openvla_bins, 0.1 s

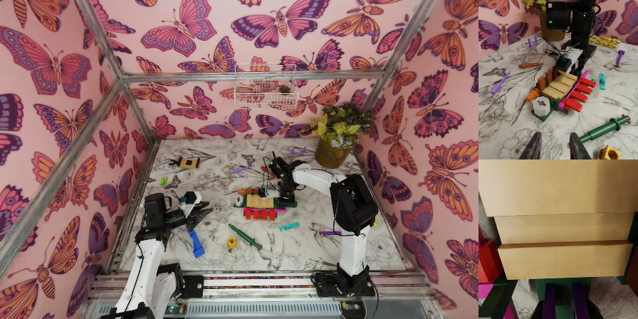R 200 191 938, 4 63 77, 6 -78 63, 28. L -117 176 762, 84 -21 51, 50 66 -55, 28. Camera 885, -2 -63 -78

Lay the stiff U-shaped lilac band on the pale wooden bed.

128 128 128 128 128 128 65 128 128 128 128 128 128 72
